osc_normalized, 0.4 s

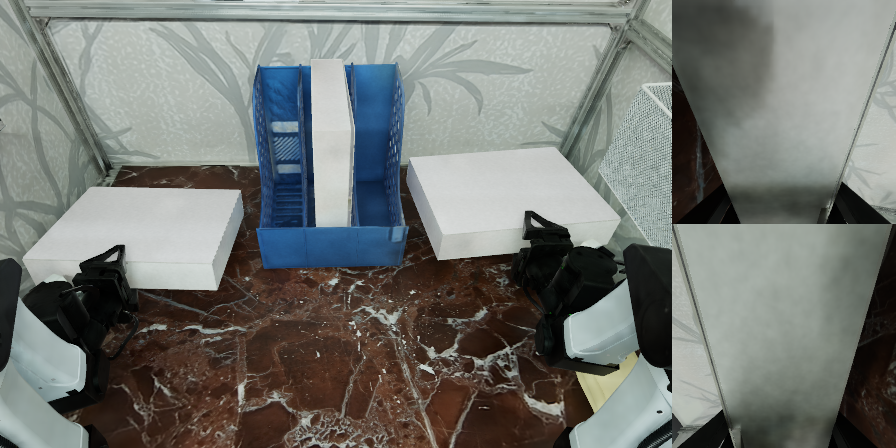R 401 -346 139, 100 2 -9, -9 -2 -100, 62. L 347 364 106, 98 1 -18, 18 -1 98, 62. Camera -117 -1 707, 68 -1 -73, 0 -100 1

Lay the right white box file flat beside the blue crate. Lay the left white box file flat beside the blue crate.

[0.234, -0.027, -0.113, 0.008, 0.094, 0.016, 0.55, 0.282, 0.036, -0.053, 0.005, 0.086, -0.020, 0.53]
